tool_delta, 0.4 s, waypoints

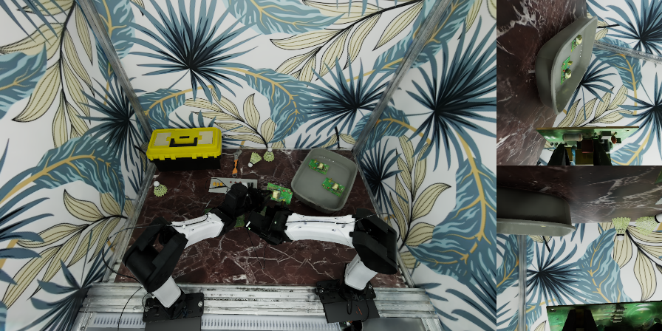R 146 734 399, 32 40 86, -94 4 33, 7. L 89 712 427, 78 32 54, 11 -92 37, 21. Camera 887, 1 78 63, 100 -1 0

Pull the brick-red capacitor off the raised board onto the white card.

R500500500500500500493 L500506504499500500501
